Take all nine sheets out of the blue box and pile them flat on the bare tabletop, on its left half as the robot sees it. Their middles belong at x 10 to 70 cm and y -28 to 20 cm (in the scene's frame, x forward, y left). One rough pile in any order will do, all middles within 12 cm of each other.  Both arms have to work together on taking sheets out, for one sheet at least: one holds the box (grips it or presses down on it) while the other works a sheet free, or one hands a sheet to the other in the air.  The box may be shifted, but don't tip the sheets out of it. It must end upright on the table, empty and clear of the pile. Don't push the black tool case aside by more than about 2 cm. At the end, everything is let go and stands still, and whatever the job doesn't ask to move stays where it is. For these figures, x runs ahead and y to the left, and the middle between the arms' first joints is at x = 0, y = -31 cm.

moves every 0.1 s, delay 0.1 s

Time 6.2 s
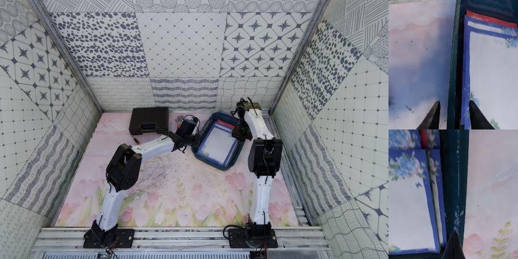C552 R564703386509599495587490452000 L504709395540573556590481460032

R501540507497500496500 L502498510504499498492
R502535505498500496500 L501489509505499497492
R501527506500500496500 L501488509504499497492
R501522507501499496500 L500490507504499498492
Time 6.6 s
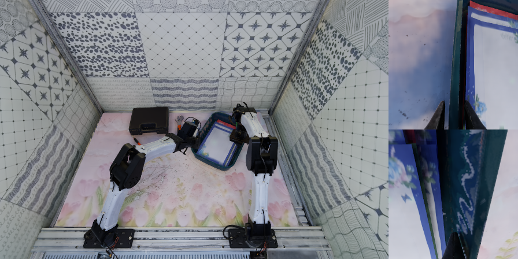C552 R563713385511599490586486452000 L505712395540573555590482460020

R500520507501499496500 L500490507503499498492
R500518506500499496500 L499492505503499498493
R500517505500499497500 L499494504502499499495
R500516504500499497500 L500494503502500499495
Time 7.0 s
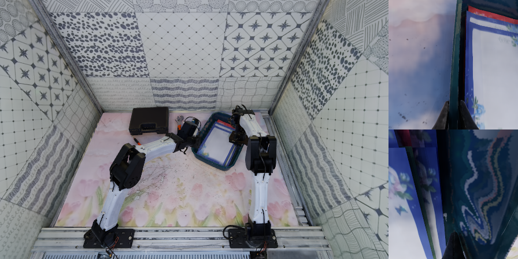C552 R564718386512599491586485452000 L505711396541572556590481460008

R500516503 L500495502502500499495
R499517503 L500495502501500499495
R499517503 L500495501501500499495
R499514503 L500495501501500499506
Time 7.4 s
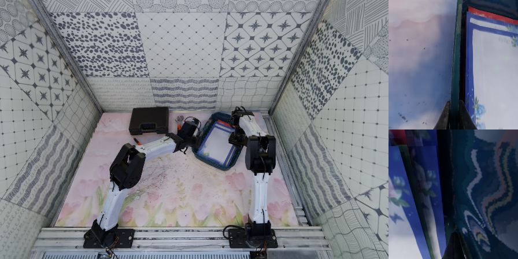C552 R564720386512599491586485451000 L505711396541572556589481460008

R499511503 L500495501
R500508503 L500496501
R500508502 L500495502
R500507502 L500496501
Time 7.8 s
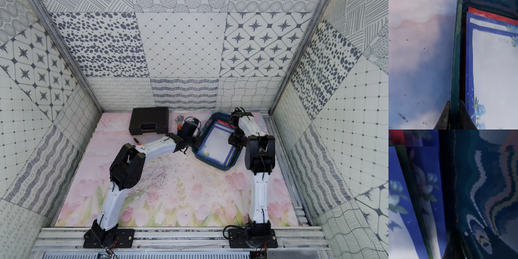C552 R563722387513599491586484452000 L505711396541572556589481460008

R500504501 L500496501
R501504501 L500496501
R501503501 L500496501
R501503501 L500496501
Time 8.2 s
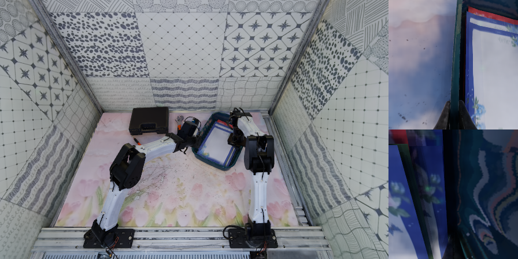C552 R563722387515599491586483452000 L505711396541572557589481460008

R500503501 L500496501
R500503500 L500496501
R501503500 L500496501
R501503500 L500496501
R501503500 L500496501
R501503500 L500496501
R501503500 L500496501
R501503499 L500497501
R501503499 L500497501
R500502499
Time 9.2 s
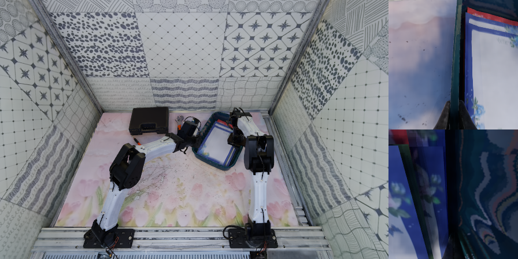C552 R563722387515599491586483452000 L505711397541571557589481459008

R501502499
R500502499
R500502499
R500502499
R500499501
R499496504
R494497507500499501500
R490497508
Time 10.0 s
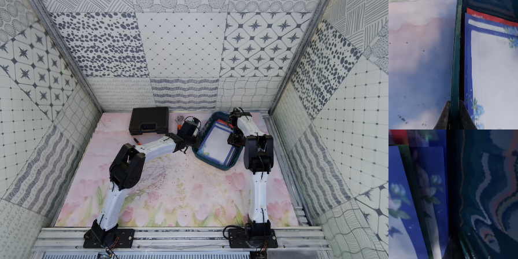C552 R563722388515598490586482453000 L506710397542571557589481459008

R488497507
R486497507502500502500
R484497508502500503500
R483497508503499504500
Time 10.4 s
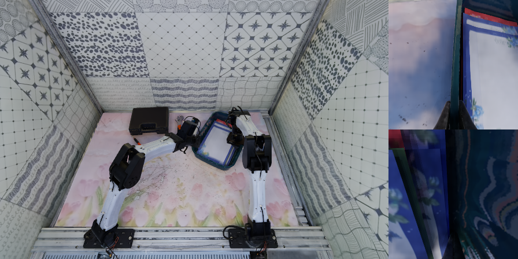C552 R562722389517598489586480453000 L505710397542571557589481459008

R481498509503499505500
R480498509503499505500 L500501498
R480498509503499505500 L501501498
R481498508503499505500 L501501498
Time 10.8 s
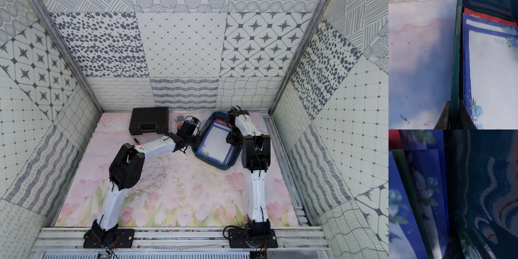C552 R562722390517598489586479452000 L505710397541571557589481460008

R482498507503499506500 L501501498
R482498507503499506500 L501501498
R482498507503498506500 L501502498
R482498507503498506500 L501501499
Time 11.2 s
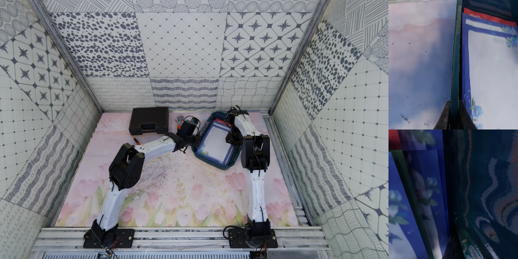C552 R561722390517598489585480452000 L505710397541571557589481460008

R484498506503499505500 L500501499
R486498505503499505500
R488498504502499504500
R491498503502499504500
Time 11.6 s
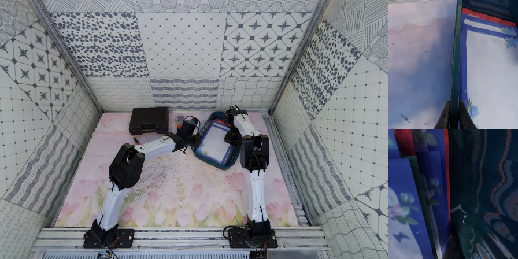C552 R559722391516598491586482453000 L505710397541571557589481460008

R492498502502499503500
R493498502501499503500
R494498502501499503500
R494498502501500503500
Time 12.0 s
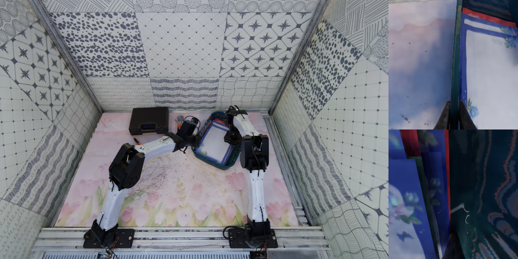C552 R559722391515598491586483453000 L505710397541571557589481460008

R495498501
R496498501
R497499500
R497498500
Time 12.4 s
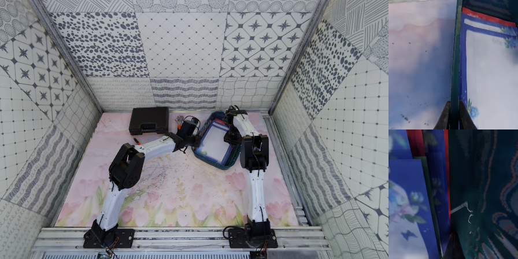C552 R558722392513599491587484452000 L505710397541571557589481460008

R497498500
R497499500
R497498500
R498498500
R498499500
R498498500
R498498500
R498498500
R498487501503499505500
R499475501505499510500
R499469501508499515500
R503464499510499517500
R507464500511500514514
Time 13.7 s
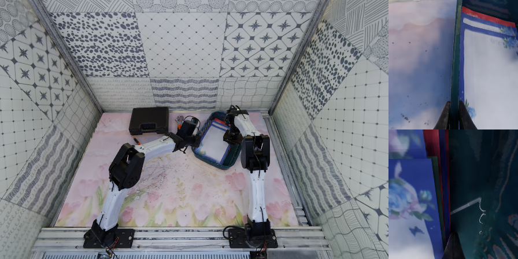C552 R554722392500600494588498452000 L505710397541571557589481460008

R508465502512500512508
R504467507512500510530
R498470510512500509525
R492473512512500508540
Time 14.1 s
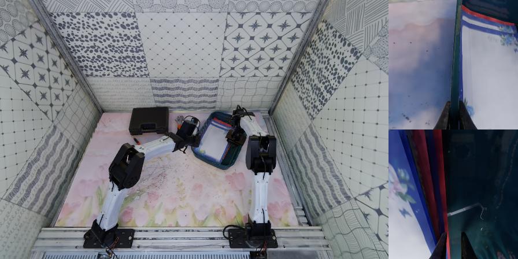C552 R554721392486599500586512451034 L504710397540571558590481460008

R488476512511500508531 L502501499
R490479511510501507522 L501504498
R494485509507503505535 L501506498
R492489510506503505532 L501506498
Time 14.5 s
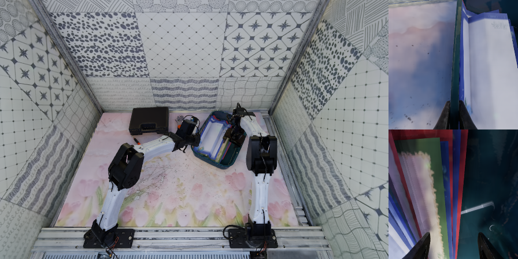C552 R551717394482598506587518455067 L504708398541570559590481460008

R490496510505503505526 L501506497
R488507511503503505517 L502506497
R495514505 L503506497
R505505499499503499500 L503506497
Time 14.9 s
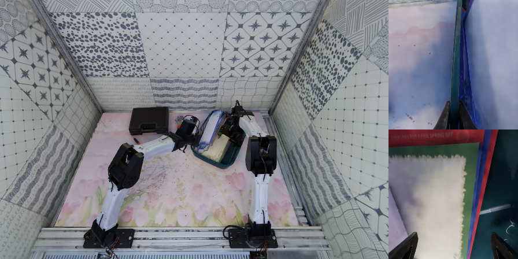C552 R544719397475596509586527456093 L504709398540570558590481461008

R513498498501503498500 L502505498
R513501498501503499500 L502505499
R513502498501503499500 L502505499
R513502498500503498500 L502505499
